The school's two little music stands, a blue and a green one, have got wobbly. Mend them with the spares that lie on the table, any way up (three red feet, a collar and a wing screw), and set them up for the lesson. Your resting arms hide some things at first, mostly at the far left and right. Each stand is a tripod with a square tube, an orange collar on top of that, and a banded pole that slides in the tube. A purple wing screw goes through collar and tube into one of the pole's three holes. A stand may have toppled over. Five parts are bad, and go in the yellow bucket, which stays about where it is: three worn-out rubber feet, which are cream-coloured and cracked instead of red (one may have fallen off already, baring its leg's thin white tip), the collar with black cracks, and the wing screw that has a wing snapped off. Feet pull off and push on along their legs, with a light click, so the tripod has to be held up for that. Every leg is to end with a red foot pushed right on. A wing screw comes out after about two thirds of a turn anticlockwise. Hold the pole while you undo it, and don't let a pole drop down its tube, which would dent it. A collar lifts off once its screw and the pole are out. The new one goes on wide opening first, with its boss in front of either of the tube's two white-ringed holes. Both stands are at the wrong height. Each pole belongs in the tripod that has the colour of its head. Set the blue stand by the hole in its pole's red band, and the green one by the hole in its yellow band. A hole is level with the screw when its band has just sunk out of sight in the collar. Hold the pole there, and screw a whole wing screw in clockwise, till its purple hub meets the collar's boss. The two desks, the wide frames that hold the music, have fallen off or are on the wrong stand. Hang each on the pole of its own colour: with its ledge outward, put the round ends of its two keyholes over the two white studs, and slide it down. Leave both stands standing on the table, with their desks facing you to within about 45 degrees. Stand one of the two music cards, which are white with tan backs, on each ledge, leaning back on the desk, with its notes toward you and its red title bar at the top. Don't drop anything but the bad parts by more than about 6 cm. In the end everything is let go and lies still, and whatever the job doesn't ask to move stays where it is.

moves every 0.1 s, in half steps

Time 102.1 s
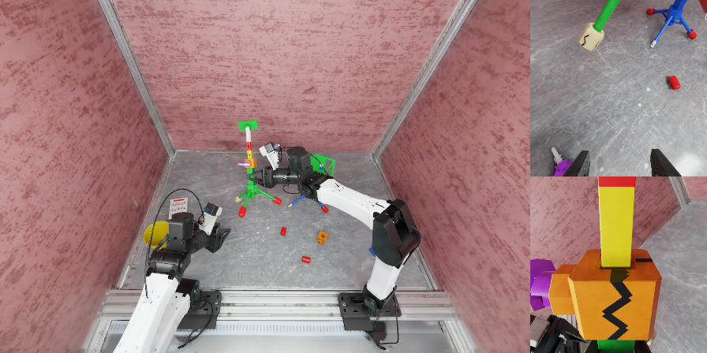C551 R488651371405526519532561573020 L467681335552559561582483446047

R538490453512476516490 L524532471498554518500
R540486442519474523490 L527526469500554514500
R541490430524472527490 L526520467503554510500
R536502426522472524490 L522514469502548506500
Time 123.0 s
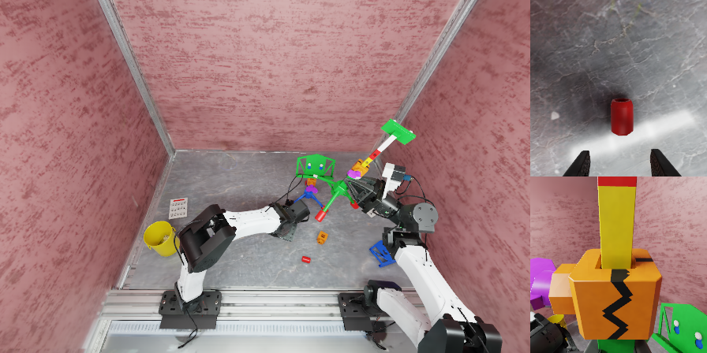C551 R561622350421476556553520583020 L522707344512595528595497469047

L508500514510498503500
L506500513510498503500
L503502510508500504500
L503502510508500504500
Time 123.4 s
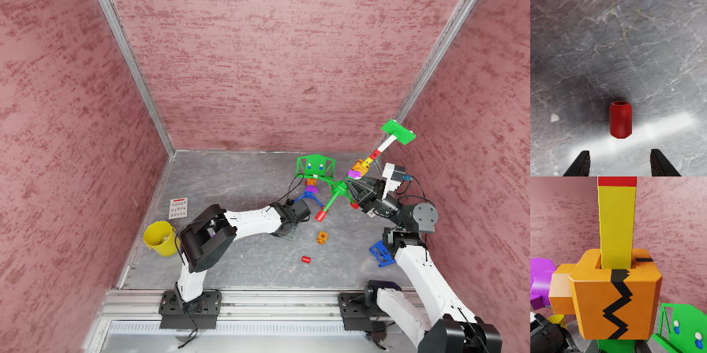C551 R561622350421476556553520583020 L523707345511595529595498469047

L504500509507500503500
L503498508506500501500
L503498505
L502498503
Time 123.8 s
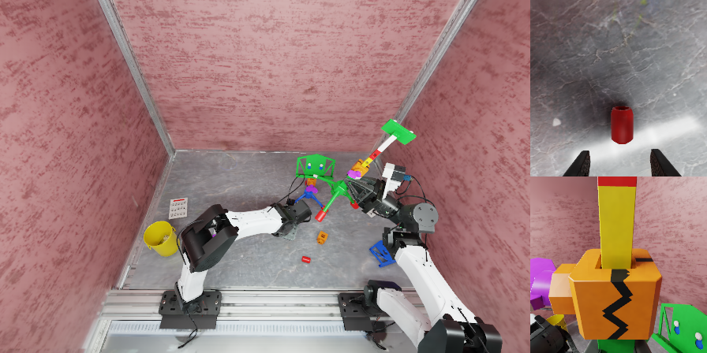C551 R561622350421476556553519583020 L523707346510594532595500469047

hold
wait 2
L505512504
L509524509500500497500
L507522510
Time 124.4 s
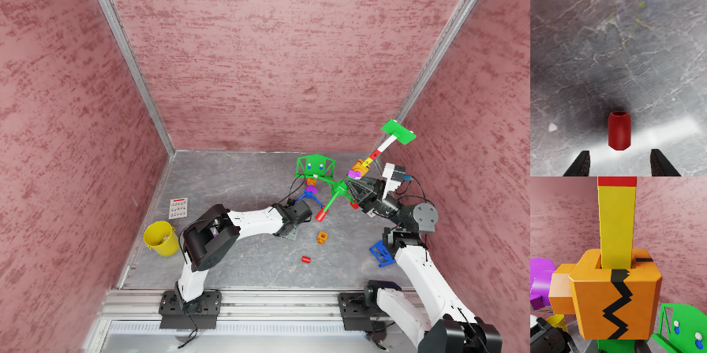C551 R561622350421476556553519583020 L524709347511594532595499469047

L504526509
L500526507
L497530507
L494526502
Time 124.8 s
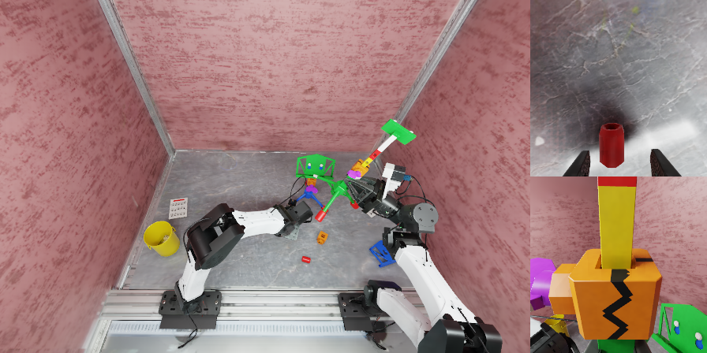C551 R561622350421476556553519583020 L526711348513593533595498469047

L491526501
L490526500
L488530501
L486534500496502505500
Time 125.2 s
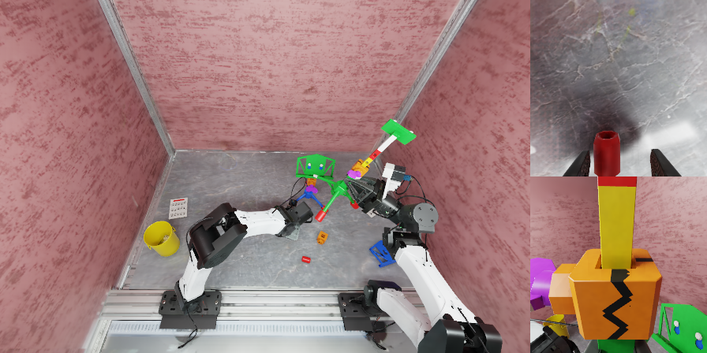C551 R561622350421476556553519583020 L527713349513593534595498469047

L483532500495502506500
L482528498495502506500
L480522497496500505500
L483516497
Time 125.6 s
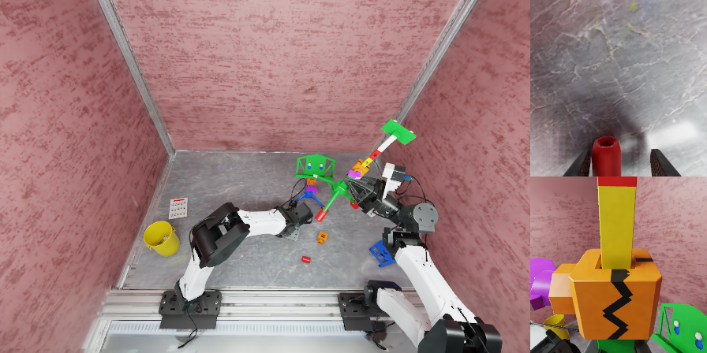C551 R561622350421476556553519583020 L527715349513593533595498469047

L483514497
L482516495496500505500
L480516497496500505500
L482514495
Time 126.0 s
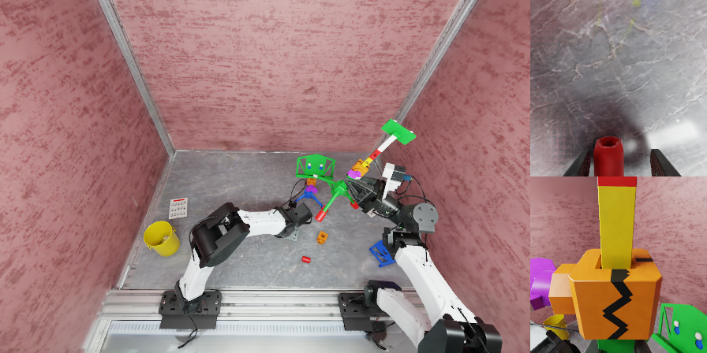C551 R561622350421476556553519583020 L526716349512594533595499469047

L486510498
L494504499
hold
hold
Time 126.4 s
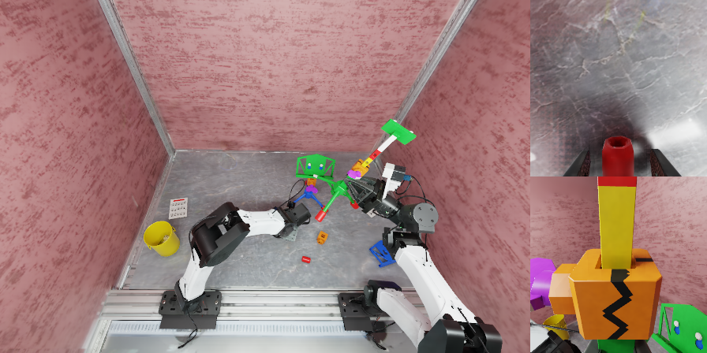C551 R561622350421476556553519583020 L525717349511594533595500469047

L500500497499500498466
L502500499499500498466
L502500499499500498482
L502498499499500498493
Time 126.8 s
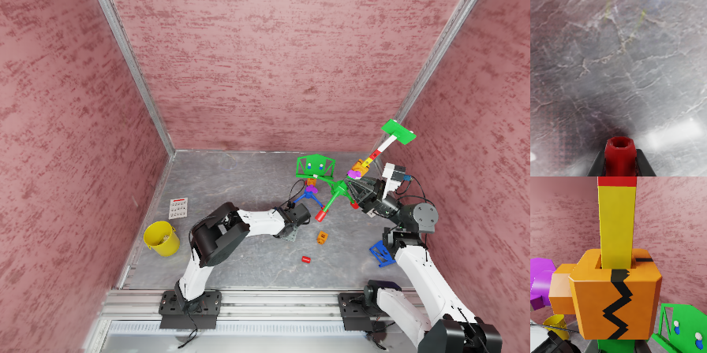C551 R561622350421476556553519583020 L525717349511594532595500469021

L502500499499500498493
L502500499499500498493
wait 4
L500472497499500498479
L500446497
L492428496507512490490
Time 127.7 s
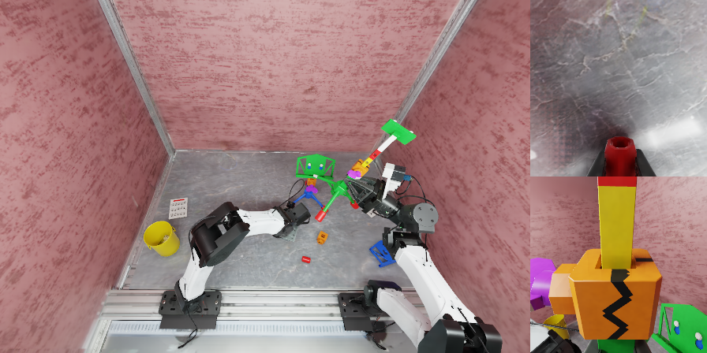C551 R561622350421476556553519583020 L524716348511595531595500469021

L486408498516522481490
L473414497526532474490
L468432496528538473490
L464454491529544475490
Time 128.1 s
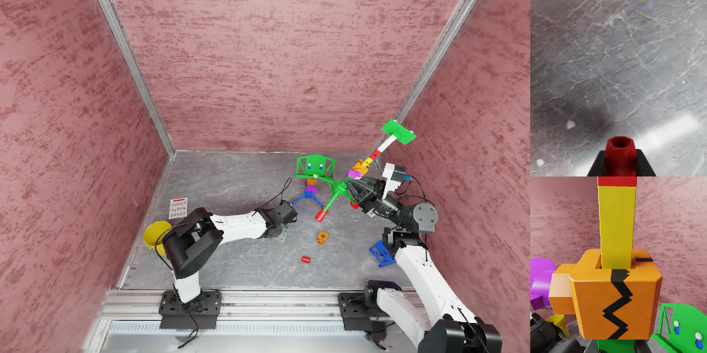C551 R561622350421476556553519583020 L516708345523591534590493456021

L467462491530546476490
L471458491530548474490
L475452493532550473490
L477452492534550471490
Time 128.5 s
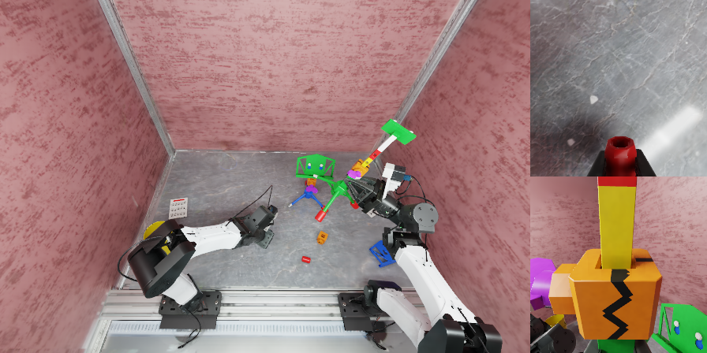C551 R561622350421476556553519583020 L505707341538586535579490439021

L475454488532552473490
R475518496496490498490 L481456487530550474490
R450534491490482497490 L485458486529546475490
R434548490488478496490 L491460487525544477490
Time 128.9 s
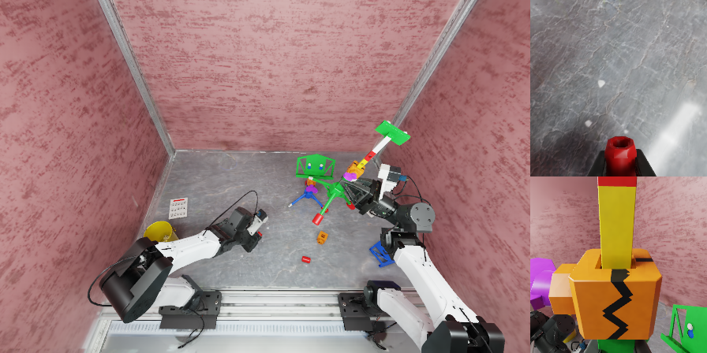C551 R556622347416477550546519587020 L497706338553578534565489425021

R431562495483478497490 L488462484524542478490
R433572503480480497490 L486464483524542478490
R439576507480484497490 L486466480524540478490
R437578505482484495490 L485468479524540478490
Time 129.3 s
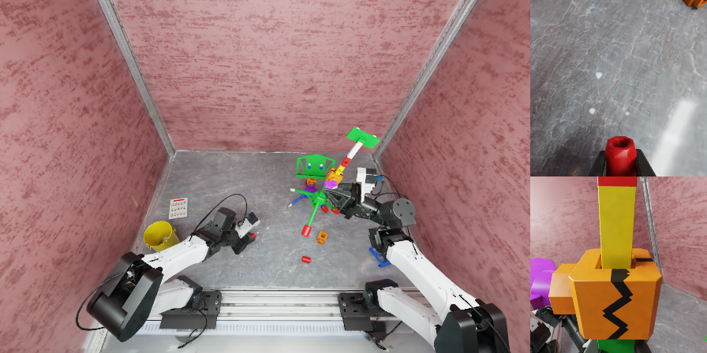C551 R543629344409481537532524592020 L491704336563571531553489416020

R437574501485484496490 L484468477524540478490
R439566497488482496490 L483468475522540479490
R437564493490480497490 L482472474521538481490
R436560489492480496490 L481474469519538482490
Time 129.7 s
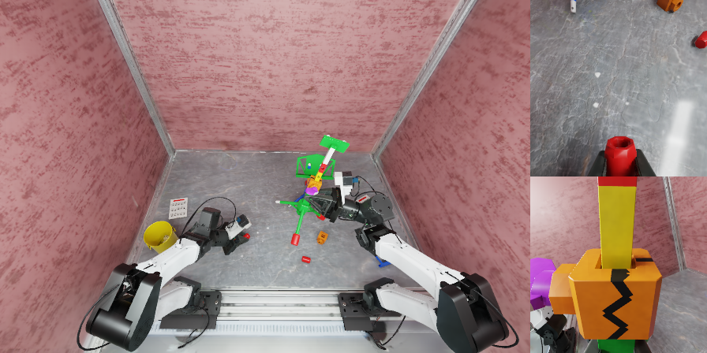C551 R531638343404487526521531593020 L485702335572563528542492409020

R436558486493480497490 L480478468517536483490
R436554482493478497490 L483478468517536483490
R434550483494476499490 L485480469516534484490
R435546485494476499490 L485480472514532485490
